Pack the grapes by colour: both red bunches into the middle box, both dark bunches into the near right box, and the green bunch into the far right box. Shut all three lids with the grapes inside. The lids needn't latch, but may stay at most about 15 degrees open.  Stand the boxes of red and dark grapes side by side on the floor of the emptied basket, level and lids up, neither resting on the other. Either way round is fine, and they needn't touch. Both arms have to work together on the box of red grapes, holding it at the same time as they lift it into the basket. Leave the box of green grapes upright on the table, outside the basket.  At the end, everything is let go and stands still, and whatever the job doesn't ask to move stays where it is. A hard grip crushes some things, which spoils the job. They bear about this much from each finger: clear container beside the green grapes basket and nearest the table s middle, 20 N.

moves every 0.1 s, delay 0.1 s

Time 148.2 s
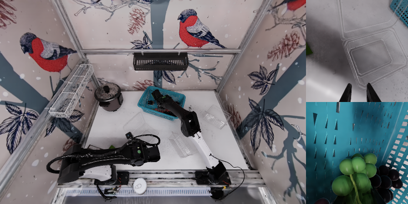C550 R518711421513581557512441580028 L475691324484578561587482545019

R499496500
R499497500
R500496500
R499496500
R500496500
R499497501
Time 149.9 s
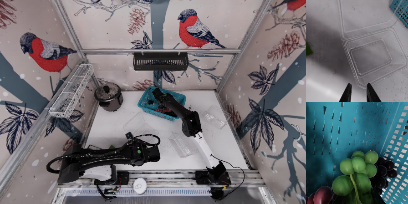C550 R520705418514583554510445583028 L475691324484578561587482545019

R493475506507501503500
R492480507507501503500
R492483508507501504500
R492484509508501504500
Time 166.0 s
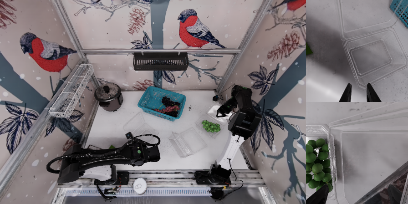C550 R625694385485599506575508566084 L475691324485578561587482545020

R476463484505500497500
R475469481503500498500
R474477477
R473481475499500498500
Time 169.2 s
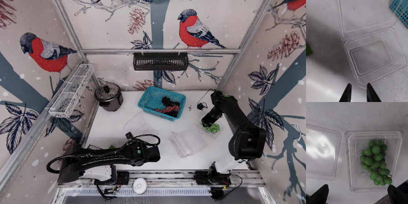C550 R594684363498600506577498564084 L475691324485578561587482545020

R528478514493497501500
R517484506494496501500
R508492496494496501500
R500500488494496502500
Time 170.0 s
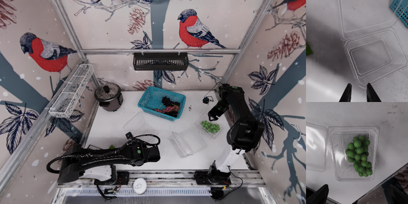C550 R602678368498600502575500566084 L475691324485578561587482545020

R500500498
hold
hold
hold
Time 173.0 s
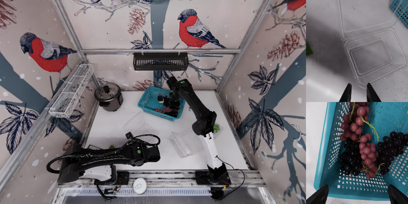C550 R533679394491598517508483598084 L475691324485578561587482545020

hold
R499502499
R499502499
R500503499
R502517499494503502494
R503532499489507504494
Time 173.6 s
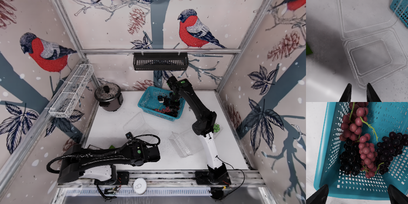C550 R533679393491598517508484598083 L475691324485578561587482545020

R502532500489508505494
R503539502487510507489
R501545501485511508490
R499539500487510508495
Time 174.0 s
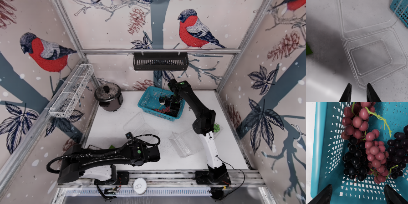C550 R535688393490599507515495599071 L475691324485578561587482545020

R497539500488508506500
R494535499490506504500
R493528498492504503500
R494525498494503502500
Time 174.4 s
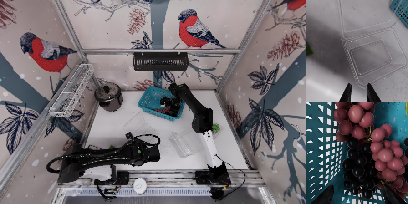C550 R536700393487599496522506597069 L475691324485578561587482545020

R494520499496502502500
R495519499497502502500
R495518498497502502500
R496518497497501502500
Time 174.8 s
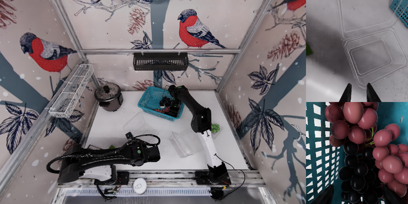C550 R536705394487599494523509597069 L475691324485578561587482545020

R495516498498501502500
R496515498498501502500
R496513497498501502500
R496512496497501502500
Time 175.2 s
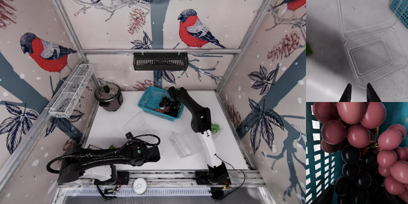C550 R535709394487599495523508597069 L475691324485578561587482545020

R497510495497501501500
R497508495497501501500
R498507495497502501500
R499507495497502501494
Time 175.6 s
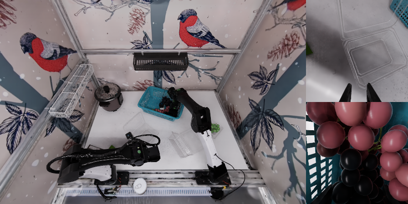C550 R535710394486599495523508597069 L475691324485578561587482545020

R499506495497502501494
R499505495497501501488
R499503495497501501488
R499503495497500501488
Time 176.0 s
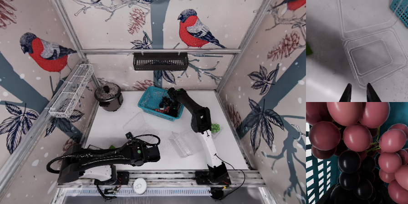C550 R535712394486599495524508597054 L475691324485578561587482545020

R499502495497500501488
R499502495498500501488
R499502496498500500488
R500501497499500500488
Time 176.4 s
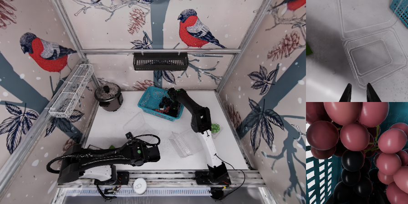C550 R534712394485599494524510596041 L475691324485578561587482545020

R500499498499500500488
R501500498499500500488
R501499499499500499488
R501499500500500499488
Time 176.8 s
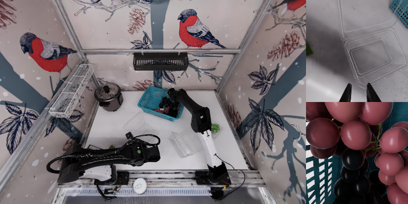C550 R534712393485599493524511596028 L475691324485578561587482545020

R501499501500500499488
R501500502501500499488
R501500502501500499488
R501500502501500499494
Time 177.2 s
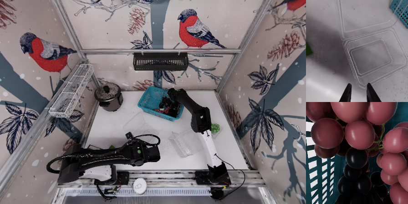C550 R534712393484598492524512596025 L475691324485578561587482545020

R501500502501500499494
R501500502501500499494
R501500502501500499504
R501500502
R501500502
R501500502
R501500502
hold
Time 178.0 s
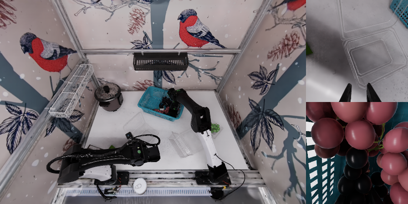C550 R534712393484598491524512596025 L475691324485578561587482545020

R500488501
R499477500
R499459500504500502500
R499447497506500504500
R500434492508502505500 L506482511498506501507
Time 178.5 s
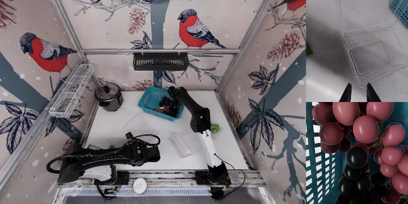C550 R535708394486599493525510596025 L475691324485578561587482545020

R499416490512505507500 L512463523495513502507
R501407483514509508500 L519457533493519503509
R501409477513512508500 L521462536492525504506
R504431465507517505500 L525481541490534508511
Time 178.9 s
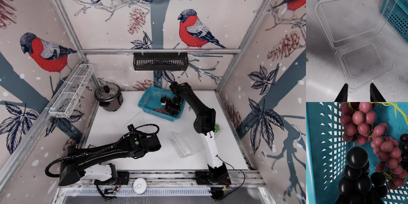C550 R536690390484599501530504595025 L478682332489580559590483539030

R505451459502522502500 L532494548489541509508
R510471445496529498500 L541499556490547508512
R513477437494535497500 L547498560492552505509
R516480431497540498500 L551495562495555502513
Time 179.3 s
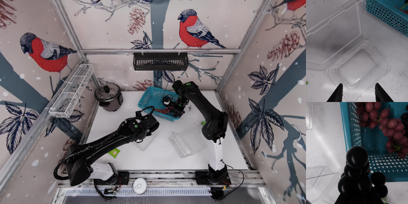C550 R540678375488599501550505586025 L483680347496587550599498512045

R517481430502542499500 L551492563498556500509
R517485432506542501500 L551492562501556499512
R515490436510542502500 L549491561504555498508
R514495439511541503500 L548491559506555496512
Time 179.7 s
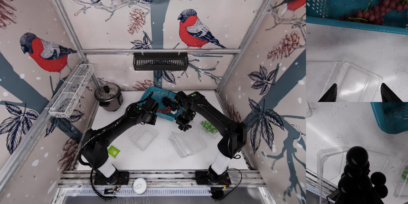C550 R546676348497600499578503562025 L494681366514591540594501465061

R514499440512540503500 L546491559508554495508
R507498465510530504500 L543493556510552495511
R502496488509521505500 L540496551510550495508
R497496505507513505500 L537509546510548495511
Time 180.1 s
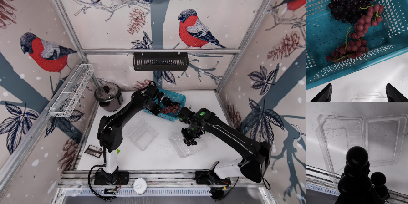C550 R551676328500600506593498536025 L505681386532589533568503427076

R497498506505507504500 L535520544510546494507
R497498505505503504500 L525519526507533494500
R498498505504502504500 L516510511504522495500
R498498504504501504500 L510497500503513495500
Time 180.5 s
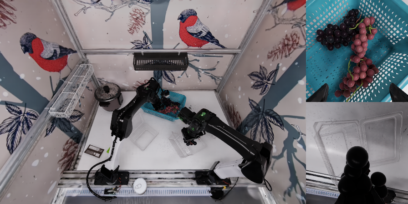C550 R551676329500600508596498527025 L513689399544587524538507408084

R498496502503500503500 L510488502504508493500
R499497501502500502500 L509489504503505493500
L508490504503504494500
L507491505503503495500
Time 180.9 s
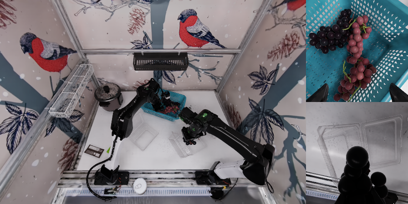C550 R550675330497599511596500527025 L514689398546586521531507405084

L505492505503501496500
L503494505502500497500
L501498503
hold
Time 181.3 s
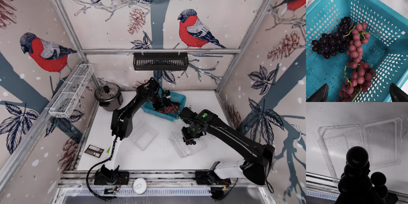C550 R550675330497599512596500527025 L516687399550584522529508405084

hold
hold
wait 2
R495503498500498500500 L511509502502501503494
R489506497 L523518506504502504494
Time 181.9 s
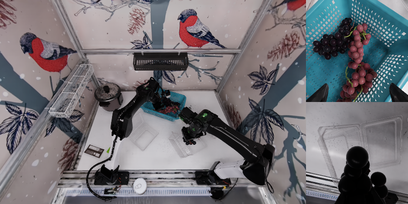C550 R550675330497599512596500527025 L516687399551583523529508405083

R485508496500497500500 L529525509505502506491
R486517497 L535534508505503508488
R490526499 L535538507505502509488
R493530501 L530534509506501509491
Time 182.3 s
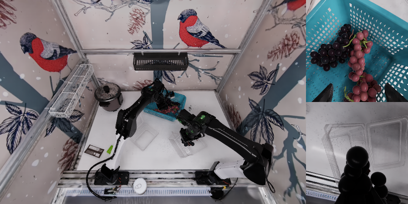C550 R548678328497599511596500529025 L525692402550583525525513404068

R490533501 L523535510506500508491
R486535501 L519536512505500507494
R483535499 L511538511503499506500
R481531499 L507539511503499505500
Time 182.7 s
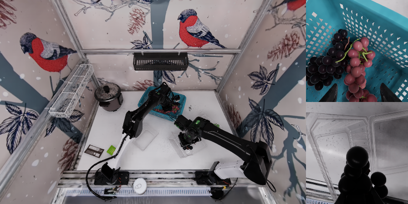C550 R547689326498600510596499530025 L533701404546584528523519404058

R478527499502500502500 L503538508501499504500
R478526498 L503537507501500503500
R478526497 L502542506500500504500
R479526496 L502545505500500504500
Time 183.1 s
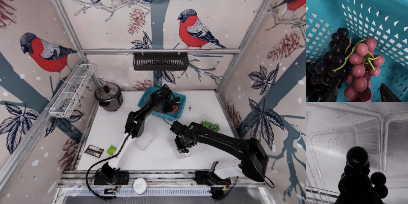C550 R542698324497599510595499531025 L535708407546584529523521405058

R484518498 L501537503500500504500
R486517499 L500526501500500504500
R488516499 L499518499500500504500
R489518497 L498518499500500504500
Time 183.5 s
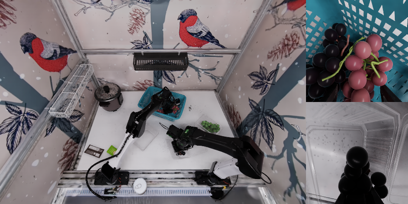C550 R538703323496599511595500530025 L536714408546584529523521405058

R492515497 L498518499500500504500
R494513499 L498518499500500504494
R495512500 L498517499500500504494
R495513499 L497516498499499503488
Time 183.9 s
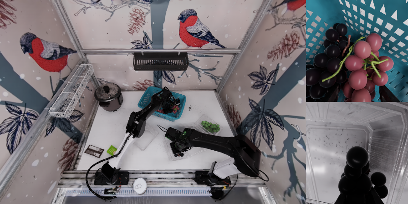C550 R536707323496599511595501530025 L536714409545584530523522405054

R496514499 L497515496498500503488
R496514498 L497512496497500502488
R496514498 L497510494497500502488
R497512498 L497510494497500502488
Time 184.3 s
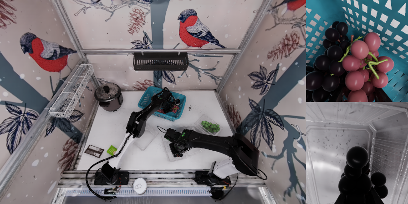C550 R536709322496599512595501530025 L536716410545583532523524406039

R498509499 L497509494497500502488
R499507499500500498528 L497508494496500502488
R500506499500500498528 L496508494496500503494
R500506498500500498517 L496507493496500503494
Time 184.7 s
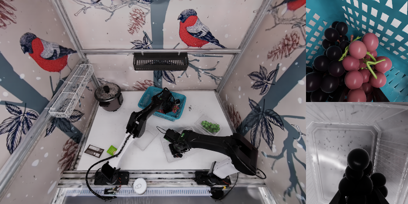C550 R535710323495599512596501530043 L536716410545583532523524406035

R501507497 L497507494497500502494
R501506498 L497507495497500502504
R501504498 L497507495497500502500
R502503498 L497506495497500502500
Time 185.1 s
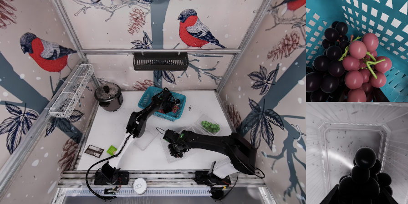C550 R535711322496599513596500530052 L536716410545583532523524406035

R501501498 L497506495497500502500
R501501498 L497506495497500502500
R501501498 L497506495497500502500
R501501498 L497506495497500502500
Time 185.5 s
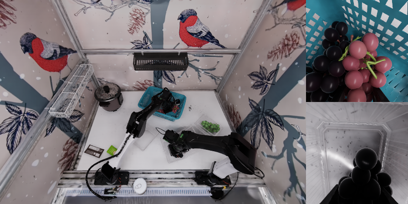C550 R535712322496599513596500530052 L536716410545583532523524406035

R501500498 L497506495497500502500
L497506495
L497505496
L498505497
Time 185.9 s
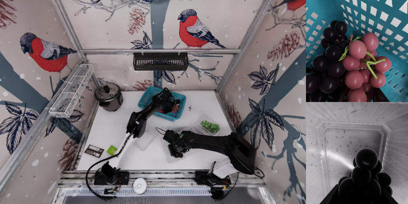C550 R535712322496599513596500530052 L536717410544584531523523405035

L498504497
L498504498
L498504498
L498503498
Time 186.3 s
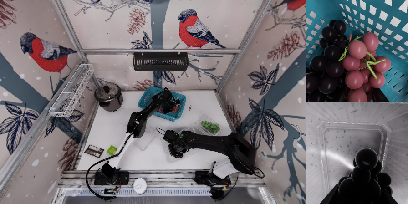C550 R535712322496599513596500530052 L536717409544584530522523405035

L498503498
L498503499
L498503499
L498503499
L499503499
L498503499
L498503499
L498503499
R500486499500500500507 L498496498
R499472497500500500507 L498489496
R497458497500500500510 L497483495
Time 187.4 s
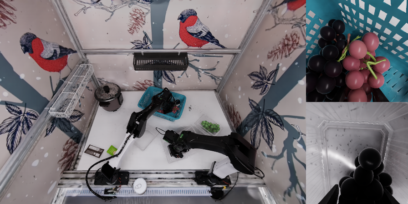C550 R535711321498599511595499530056 L536717409544585530522522405035

R494447499502500502507 L497477494
R494444500502501503500 L497471494501500500500
R499460499 L498470496
R500453497501501500506 L499458496504499497500
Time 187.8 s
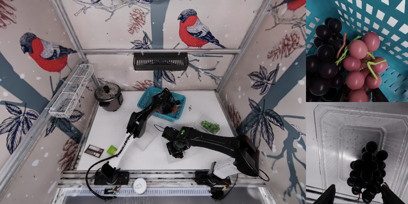C550 R533698321496599511595500530064 L535717407542587527522519404034

R499442496501501499506 L500445497506499496500
R497449498 L502440498507500495500
R501469500 L506437505510500493500
R509492499 L510435511513500491504
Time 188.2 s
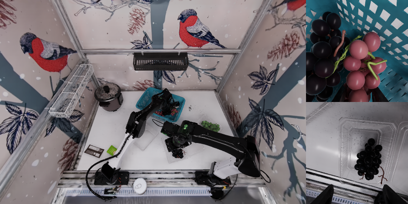C550 R530683320495599512595501530069 L531717401537590521521514403034

R507496500 L512432514515500490500
R502495503 L513432517516500489500
R500495504 L515432519516500488500
R499495505503500502500 L516432521517500487500
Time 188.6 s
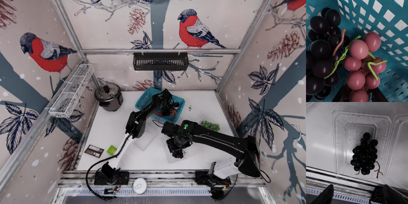C550 R533683319499600510595498530069 L530717399535592518520512403033

R498495505503500502500 L517432522517500487500
R498495504502500502500 L517432523518500487500
R498496503 L517432523518500487500
R498497502 L517434523517500487500
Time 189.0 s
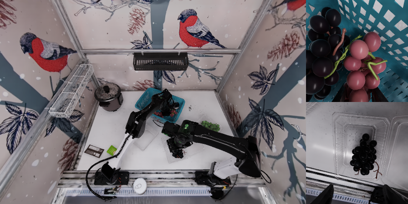C550 R533682319499599511596498530069 L529716398534592518520512403033

R498498501 L517434522517500487500
R498499501 L516438520516500487500
L514446518514500489500
L513458517512500490500
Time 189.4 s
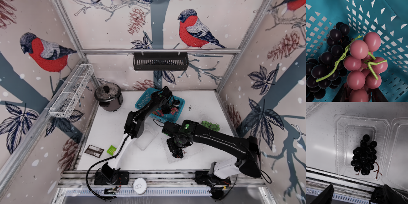C550 R532681319498599512596499530069 L530707399538590523521516403033

L513468516511500491500
L512473515510500492500
L512473515510500492500
L512473515510500492500
